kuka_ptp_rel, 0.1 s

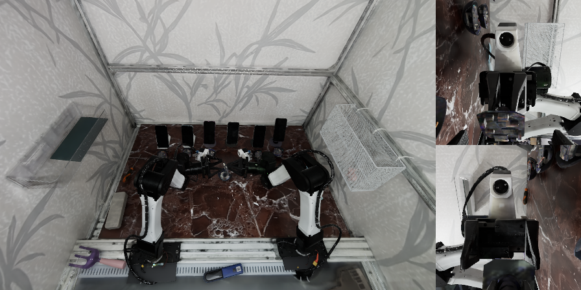R joints 20 120 44 72 -62 87, 345 -21 108, 14 99 -4, -3 -4 -100, 19. L joints -18 120 43 74 63 -90, 346 30 116, 14 -99 -2, 4 -1 100, 72. Camera -122 76 854, 63 -5 -78, -4 -100 3

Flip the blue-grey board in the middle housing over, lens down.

R: PTP_REL {A1 -0.02, A2 0.15, A3 0.05, A4 0.33, A5 -0.26, A6 0.06}
R: GRIP(5.3)
L: PTP_REL {A1 -0.32, A2 0.23, A3 0.07, A4 0.09, A5 -0.21, A6 -0.08}
L: GRIP(72.1)
